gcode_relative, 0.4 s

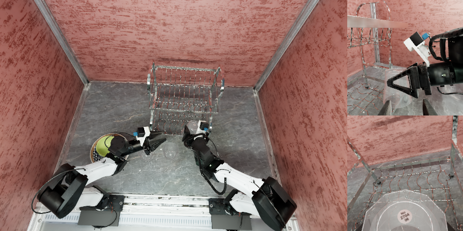R 329 -117 178, 95 15 -26, 8 -96 -26, 71. L 253 29 239, 33 -94 11, -94 -33 5, 33. Camera -81 -11 991, 51 -1 -86, 3 -100 3

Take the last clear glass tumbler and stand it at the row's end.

T1 G91 G1 X-27.6 Y1.1 Z20.4 A25.6 B15.9 C1.0 S29.6
T2 G91 G1 X-0.2 Y-1.0 Z0.3 A0.0 B0.0 C0.0 S34.1
